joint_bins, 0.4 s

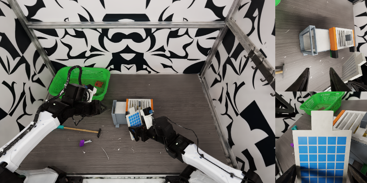R joints 41 56 30 -1 -9 19, 232 -64 176, 56 70 -45, 60 -71 -36, 83. L joints -24 75 67 -40 20 -31, 301 108 218, 41 -56 -72, -12 -82 56, 34. Camera -108 -57 884, 62 -1 -79, -1 -100 1

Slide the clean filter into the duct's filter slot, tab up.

132 135 115 151 128 130 120 108 162 188 90 134 143 97
